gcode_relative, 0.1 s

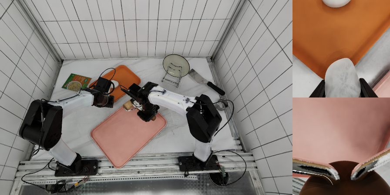R 224 -60 88, -4 -5 -100, 72 -70 0, 23. L 350 176 49, 39 -5 -92, -15 -99 -1, 47. Camera -103 -25 847, 52 -3 -86, -4 -100 1

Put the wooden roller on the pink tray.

T1 G91 G1 X-8.8 Y11.6 Z0.0 A0.1 B-0.1 C4.1 S9.7
T2 G91 G1 X10.2 Y7.0 Z-3.6 A0.1 B0.0 C-0.6 S35.8
